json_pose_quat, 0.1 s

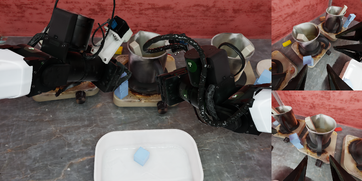R 360 -62 157, 81 35 -47, 40 -92 1, 48. L 353 57 186, 58 -57 -58, -71 -70 -1, 41. Camera -85 29 599, 67 -2 -74, 0 -100 2
{"right": {"position": [0.360, -0.062, 0.157], "rotation": [0.101, -0.837, -0.179, -0.507], "gripper": 0.048}, "left": {"position": [0.353, 0.057, 0.186], "rotation": [0.170, 0.820, -0.345, 0.425], "gripper": 0.041}}

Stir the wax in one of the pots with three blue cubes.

{"right": {"position": [0.361, -0.063, 0.156], "rotation": [0.099, -0.835, -0.162, -0.516]}, "left": {"position": [0.381, 0.053, 0.202], "rotation": [0.201, 0.785, -0.381, 0.446]}}
